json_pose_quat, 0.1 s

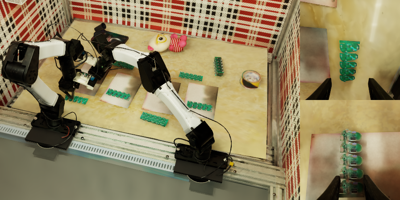R 294 257 36, 2 58 -81, 100 -4 -1, 36. L 161 289 59, -2 -2 -100, -100 -4 2, 58. Camera -705 -290 1068, 66 18 -73, 26 -97 0
{"right": {"position": [0.294, 0.257, 0.036], "rotation": [0.214, -0.687, -0.660, -0.218], "gripper": 0.036}, "left": {"position": [0.161, 0.289, 0.059], "rotation": [0.012, 0.722, -0.692, -0.001], "gripper": 0.058}}

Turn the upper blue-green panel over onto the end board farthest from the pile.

{"right": {"position": [0.295, 0.256, 0.019], "rotation": [0.210, -0.690, -0.661, -0.208], "gripper": 0.058}, "left": {"position": [0.164, 0.295, 0.054], "rotation": [-0.001, 0.712, -0.703, -0.004]}}
